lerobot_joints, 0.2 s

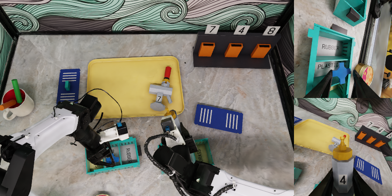R joints 62 78 34 -1 51 16, 260 -91 136, 90 3 -43, 19 -93 33, 40. L joints -22 99 55 -58 38 48, 180 118 62, -38 -51 -77, -79 -25 56, 51. Camera 3 2 901, 43 -1 -90, 0 -100 0
{"right_j1.pos": 61.9, "right_j2.pos": 77.7, "right_j3.pos": 33.6, "right_j4.pos": -0.6, "right_j5.pos": 50.7, "right_j6.pos": 16.3, "right_grip.pos": 43, "left_j1.pos": -21.6, "left_j2.pos": 99.0, "left_j3.pos": 55.1, "left_j4.pos": -58.1, "left_j5.pos": 38.4, "left_j6.pos": 47.7, "left_grip.pos": 54}

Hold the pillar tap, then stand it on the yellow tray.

{"right_j1.pos": 61.9, "right_j2.pos": 77.7, "right_j3.pos": 33.6, "right_j4.pos": -0.6, "right_j5.pos": 50.7, "right_j6.pos": 16.3, "right_grip.pos": 0, "left_j1.pos": -21.3, "left_j2.pos": 99.7, "left_j3.pos": 55.0, "left_j4.pos": -57.6, "left_j5.pos": 39.2, "left_j6.pos": 48.1, "left_grip.pos": 60}
